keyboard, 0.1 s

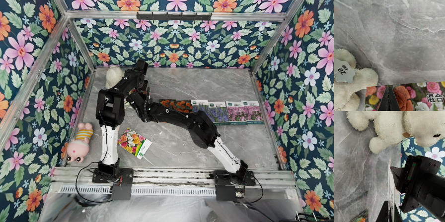R -152 816 557, -25 50 83, 2 -85 52, 4. L -174 866 669, -17 88 44, 96 25 -13, 0. Camera 948, 0 87 50, 100 0 0

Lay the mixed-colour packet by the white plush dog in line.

R> a10 f6 s8 j1 x4 L> a17 r14 s17 i2 q1 l1
